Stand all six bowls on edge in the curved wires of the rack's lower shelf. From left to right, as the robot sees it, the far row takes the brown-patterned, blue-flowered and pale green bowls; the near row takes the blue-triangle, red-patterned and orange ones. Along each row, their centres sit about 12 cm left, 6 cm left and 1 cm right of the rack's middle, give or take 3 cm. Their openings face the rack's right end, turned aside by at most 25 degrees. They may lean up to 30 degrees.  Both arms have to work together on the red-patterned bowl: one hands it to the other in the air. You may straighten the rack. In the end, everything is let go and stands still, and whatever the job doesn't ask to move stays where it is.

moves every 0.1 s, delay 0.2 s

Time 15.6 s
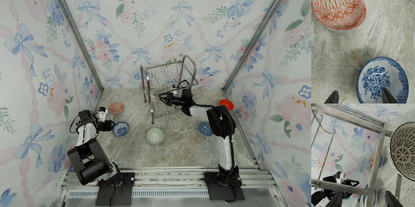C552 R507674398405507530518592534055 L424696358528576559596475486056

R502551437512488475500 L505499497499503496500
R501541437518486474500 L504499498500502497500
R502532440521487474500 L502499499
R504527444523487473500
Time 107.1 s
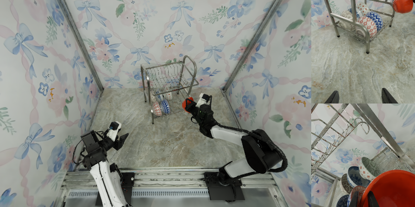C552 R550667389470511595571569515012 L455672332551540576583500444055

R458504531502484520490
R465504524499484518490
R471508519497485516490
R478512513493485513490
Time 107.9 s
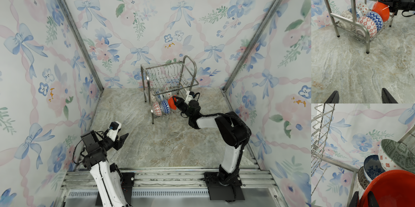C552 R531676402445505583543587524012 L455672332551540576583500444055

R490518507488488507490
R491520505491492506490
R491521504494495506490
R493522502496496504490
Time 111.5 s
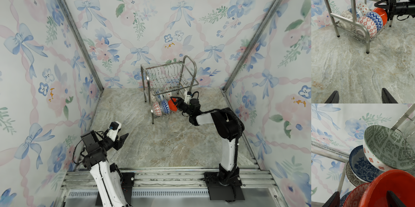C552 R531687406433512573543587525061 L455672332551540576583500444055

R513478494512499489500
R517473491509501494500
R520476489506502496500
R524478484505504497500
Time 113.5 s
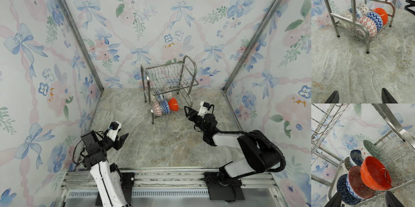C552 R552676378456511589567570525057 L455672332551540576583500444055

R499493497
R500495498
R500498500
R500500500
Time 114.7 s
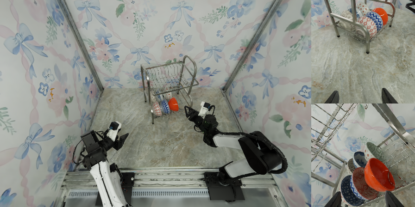C552 R552674377456507589565571527057 L455672332551540576583500444055

hold
hold
hold
hold
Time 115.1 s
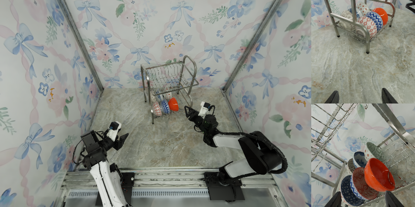C552 R552674377456507589565571527057 L455672332551540576583500444055

done
